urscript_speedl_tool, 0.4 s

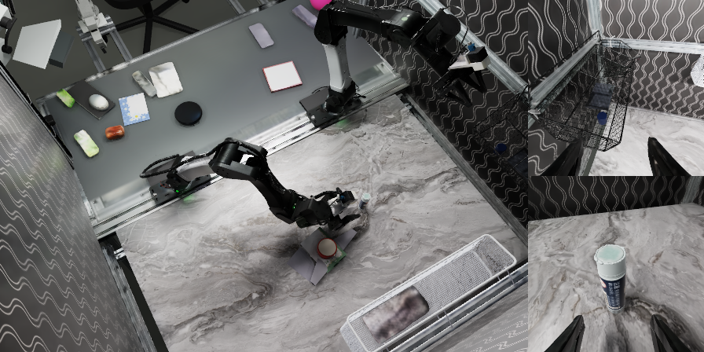R 272 1352 580, 89 32 33, 33 4 -94, 61. L 527 954 717, 67 28 -69, -72 0 -69, 60. Camera 1390, 0 89 46, 100 0 0

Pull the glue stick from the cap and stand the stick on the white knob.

speedl(in_tool([0.004, 0.000, -0.033, 0.01, 0.01, -0.01]), a=5) # right
rq_move(86) # right
speedl(in_tool([0.000, 0.000, -0.001, 0.00, 0.00, 0.00]), a=5) # left
rq_move(89) # left
